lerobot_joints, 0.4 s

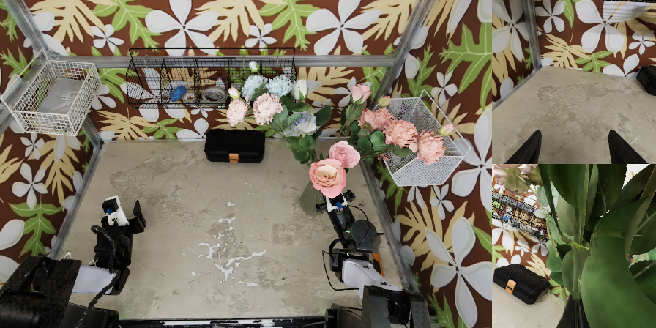R joints -9 69 16 74 -25 -15, 340 -275 285, 90 31 29, 19 -90 38, 3. L joints -7 85 8 69 -19 -5, 345 312 133, 97 19 -14, 20 -98 5, 64. Camera -97 -56 899, 62 -1 -78, -2 -100 0
{"right_j1.pos": -9.3, "right_j2.pos": 69.4, "right_j3.pos": 15.6, "right_j4.pos": 74.2, "right_j5.pos": -25.4, "right_j6.pos": -14.7, "right_grip.pos": 3, "left_j1.pos": -6.8, "left_j2.pos": 84.7, "left_j3.pos": 7.9, "left_j4.pos": 69.1, "left_j5.pos": -19.0, "left_j6.pos": -4.9, "left_grip.pos": 68}

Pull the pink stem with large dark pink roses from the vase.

{"right_j1.pos": -8.9, "right_j2.pos": 64.6, "right_j3.pos": 17.2, "right_j4.pos": 67.4, "right_j5.pos": -26.1, "right_j6.pos": -15.4, "right_grip.pos": 0, "left_j1.pos": -8.0, "left_j2.pos": 78.2, "left_j3.pos": 9.5, "left_j4.pos": 59.0, "left_j5.pos": -19.1, "left_j6.pos": -5.3, "left_grip.pos": 67}
